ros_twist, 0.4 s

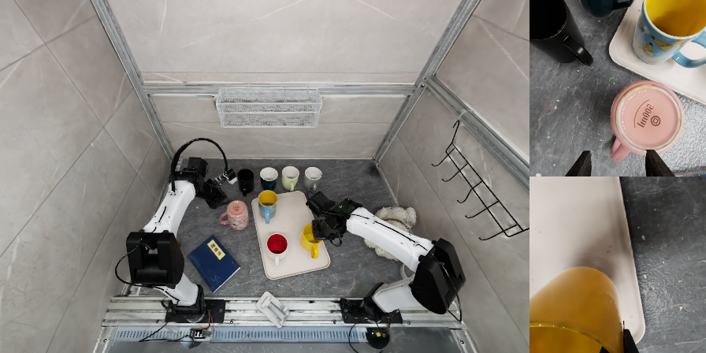R 240 -156 114, 21 -2 -98, 0 -100 3, 7. L 363 228 175, 30 -42 -85, -80 -60 2, 42. Camera -116 68 891, 64 0 -77, 0 -100 0

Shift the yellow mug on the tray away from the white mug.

right_twist: {linear: {x: 0.000, y: 0.000, z: 0.002}, angular: {x: 0.00, y: 0.00, z: 0.01}}
right_gripper: {position: 0.000}
left_twist: {linear: {x: -0.017, y: 0.094, z: -0.035}, angular: {x: -0.07, y: -0.08, z: -0.44}}
left_gripper: {position: 0.042}
